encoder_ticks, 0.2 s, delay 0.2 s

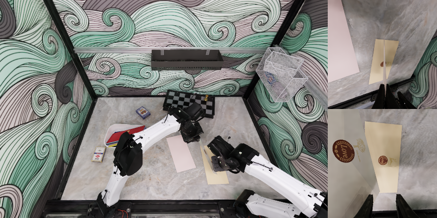R joints 40 61 48 -66 15 33, 175 -216 122, 32 -8 -95, 8 -99 11, 36. L joints -50 124 117 -59 17 -68, 290 -121 154, 3 -49 -87, 23 -85 48, 1. Camera -128 53 884, 65 0 -76, -1 -100 0
2499,2745,2598,1297,2217,2419,36,1484,3458,3375,1377,2243,1278,1

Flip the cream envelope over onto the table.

2783,2796,2665,1218,2400,2635,36,1494,3426,3416,1261,2171,1290,0
